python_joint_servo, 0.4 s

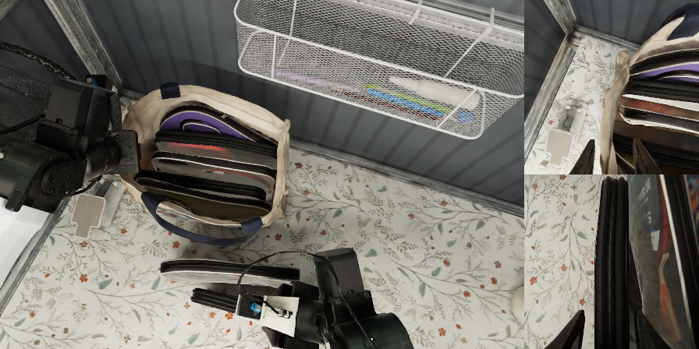R joints 30 117 102 -60 -32 -63, 343 -3 154, -8 57 -81, 99 13 0, 46. L joints -1 120 127 -64 -13 -18, 519 334 247, 53 21 -82, 35 -94 -1, 32. Camera 322 24 779, 39 10 -92, 31 -95 3
right.servo_j([0.531, 2.038, 1.782, -1.047, -0.558, -1.104])
right.gripper.move(0.046)
left.servo_j([-0.021, 2.091, 2.217, -1.121, -0.219, -0.310])
left.gripper.move(0.032)

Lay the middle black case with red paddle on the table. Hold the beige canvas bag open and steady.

right.servo_j([0.529, 2.040, 1.759, -1.024, -0.539, -1.090])
right.gripper.move(0.045)
